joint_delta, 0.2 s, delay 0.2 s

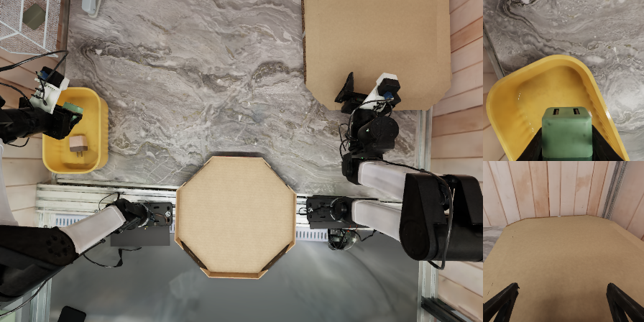R joints -3 91 10 72 10 0, 355 -352 107, 96 -23 -17, -23 -97 3, 93. L joints 33 85 65 -55 15 56, 286 435 117, 34 -8 -94, -41 -91 -7, 42. Camera 139 -13 739, 2 0 -100, -3 -100 0

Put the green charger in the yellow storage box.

L523557475603467393474
